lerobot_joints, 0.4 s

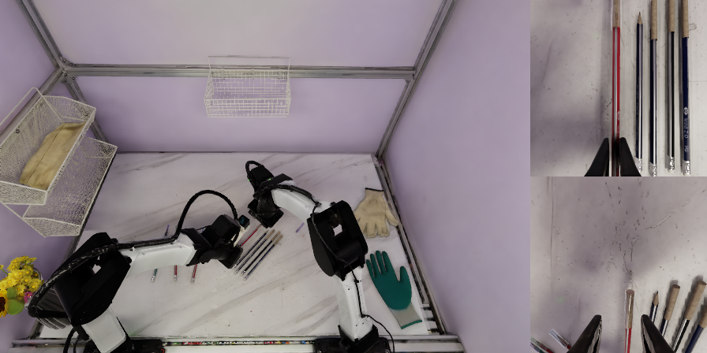R joints 29 122 94 -49 -4 70, 387 -60 53, 16 17 -97, -62 -75 -23, 35. L joints -47 101 55 -16 -4 -5, 281 26 38, 35 -29 -89, -64 -77 0, 6. Camera -117 -57 906, 63 -2 -78, -1 -100 1
{"right_j1.pos": 29.3, "right_j2.pos": 121.8, "right_j3.pos": 93.6, "right_j4.pos": -48.8, "right_j5.pos": -3.9, "right_j6.pos": 70.2, "right_grip.pos": 38, "left_j1.pos": -46.6, "left_j2.pos": 100.7, "left_j3.pos": 55.2, "left_j4.pos": -16.4, "left_j5.pos": -3.5, "left_j6.pos": -5.3, "left_grip.pos": 6}

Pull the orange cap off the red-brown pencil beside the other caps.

{"right_j1.pos": 29.4, "right_j2.pos": 124.2, "right_j3.pos": 94.2, "right_j4.pos": -48.9, "right_j5.pos": -3.8, "right_j6.pos": 70.5, "right_grip.pos": 37, "left_j1.pos": -46.7, "left_j2.pos": 100.0, "left_j3.pos": 55.2, "left_j4.pos": -16.1, "left_j5.pos": -3.9, "left_j6.pos": -5.5, "left_grip.pos": 0}
